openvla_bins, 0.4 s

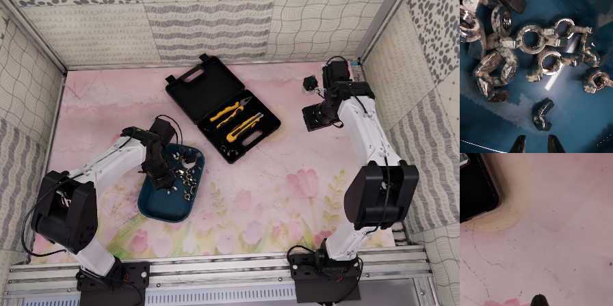R 251 -94 888, -8 15 99, 95 -28 12, 0. L -196 97 913, 11 52 85, 49 72 -50, 19. Camera 924, 0 -38 -92

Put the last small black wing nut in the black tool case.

128 128 128 128 128 128 0 145 109 125 155 162 160 54
